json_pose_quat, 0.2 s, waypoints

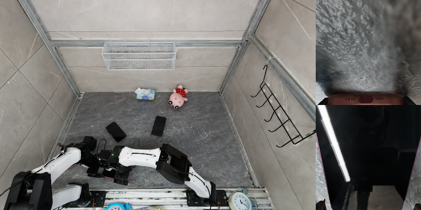R 116 107 29, -1 0 -100, 98 -20 -1, 86. L 139 231 17, -8 -37 -93, 98 -19 -1, 74. Camera -117 -57 888, 64 -1 -77, -1 -100 0
{"right": {"position": [0.116, 0.107, 0.029], "rotation": [0.002, -0.775, -0.631, 0.004], "gripper": 0.086}, "left": {"position": [0.139, 0.231, 0.017], "rotation": [0.119, 0.758, 0.623, -0.152], "gripper": 0.074}}

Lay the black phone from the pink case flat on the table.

{"right": {"position": [0.114, 0.105, 0.026], "rotation": [0.000, -0.774, -0.633, 0.007], "gripper": 0.087}, "left": {"gripper": 0.033}}
